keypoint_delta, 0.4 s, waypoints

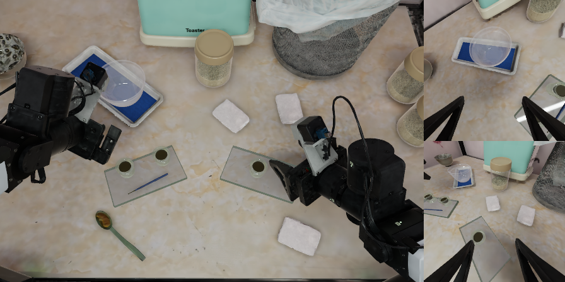R 162 601 261, -50 53 69, 81 0 59, 71. L -213 596 323, 11 79 60, 89 19 -41, 95. Camera 695, 2 90 43, 100 -3 0

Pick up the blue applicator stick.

R485506491498513472467514477 L577494485432532383540561407
